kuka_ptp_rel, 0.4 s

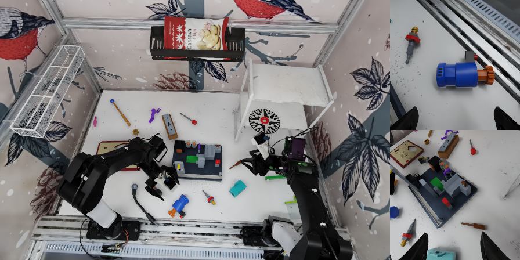R joints -8 61 43 -40 -47 -34, 259 -215 170, 44 68 -59, 71 -66 -23, 59. L joints -28 94 53 -58 44 105, 147 93 74, -44 -54 -71, -78 63 0, 84. Camera -108 -19 932, 54 2 -84, 4 -100 0

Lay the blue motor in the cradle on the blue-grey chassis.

R: PTP_REL {A1 -0.05, A2 0.03, A3 -0.35, A4 0.27, A5 -0.24, A6 -0.01}
R: GRIP(60.2)
L: PTP_REL {A1 -5.07, A2 0.78, A3 -4.89, A4 9.61, A5 1.77, A6 -5.80}
